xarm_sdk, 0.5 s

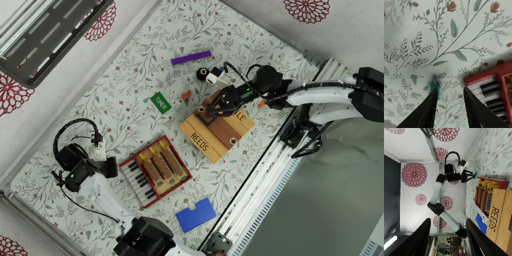R 289 -82 235, 43 90 1, 1 1 -100, 61. L 485 253 54, 11 -11 -99, -71 -70 -1, 46. Camera 219 106 985, 11 -15 -98, -81 -59 0
right.set_servo_cartesian([288.6, -81.8, 235.0, -89.4, -0.4, -25.7])
right.set_gripper_position(561)
left.set_servo_cartesian([484.5, 253.3, 53.6, -179.6, -8.8, -45.6])
left.set_gripper_position(421)

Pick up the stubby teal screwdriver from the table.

right.set_servo_cartesian([288.8, -81.5, 235.2, -89.4, -0.4, -25.8])
right.set_gripper_position(570)
left.set_servo_cartesian([493.7, 279.4, 48.8, -180.1, -8.4, -50.3])
left.set_gripper_position(414)
